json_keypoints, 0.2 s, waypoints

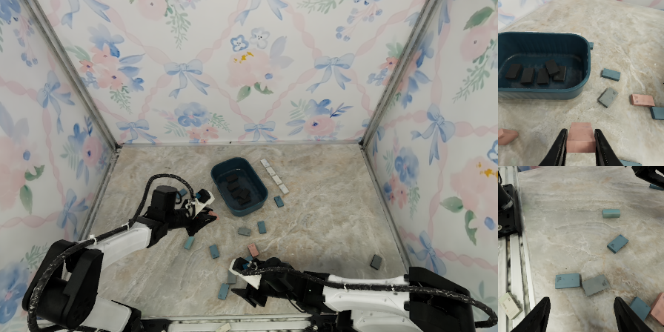R 119 -2 96, 29 77 -57, 93 -36 -1, 63. L 323 94 113, 39 -75 -54, -88 -47 1, 23. Camera -113 -22 907, 63 -2 -78, -2 -100 0
{"right": {"points": [84.0, -94.6, 164.1, 80.1, 12.6, 96.1, 157.8, -17.5, 95.3]}, "left": {"points": [276.8, 183.8, 178.6, 304.2, 84.2, 113.7, 342.4, 104.4, 113.3]}}

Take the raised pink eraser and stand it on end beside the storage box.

{"right": {"points": [46.2, -72.0, 174.3, 67.1, 25.1, 95.0, 133.5, -25.4, 94.6]}, "left": {"points": [287.1, 177.2, 186.2, 336.6, 98.9, 108.3, 359.5, 119.5, 108.4]}}
